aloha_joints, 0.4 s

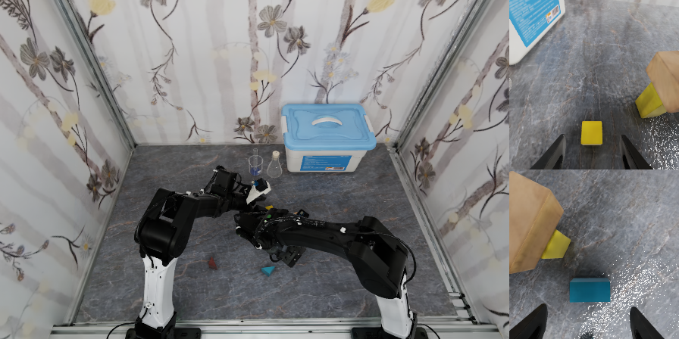R joints 58 116 86 -65 27 103, 253 -43 69, 32 -32 -89, -69 -72 1, 75. L joints -20 121 67 8 46 35, 409 24 59, 19 -84 -51, -97 -23 1, 52. Camera -124 61 905, 63 0 -77, 0 -100 0
[-0.350, 2.112, 1.176, 0.143, 0.795, 0.607, 0.55, 1.006, 2.031, 1.497, -1.135, 0.466, 1.789, 0.79]

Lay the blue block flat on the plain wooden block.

[-0.350, 2.112, 1.176, 0.143, 0.795, 0.607, 0.54, 1.018, 2.042, 1.461, -1.089, 0.514, 1.785, 0.80]
